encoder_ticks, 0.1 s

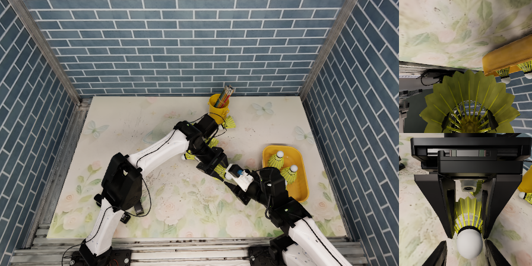R joints 23 42 24 -13 -19 -24, 232 -149 150, 62 61 -50, 76 -62 19, 43. L joints -45 129 115 -60 47 -96, 258 -126 139, -40 -64 -66, 74 -65 19, 40. Camera -107 -22 926, 57 -2 -82, -2 -100 1
2310,2526,2316,1900,1835,1778,43,1531,3518,3353,1363,2584,957,40

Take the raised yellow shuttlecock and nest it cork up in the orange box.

2328,2551,2305,1963,1869,1800,43,1531,3518,3353,1363,2584,957,33
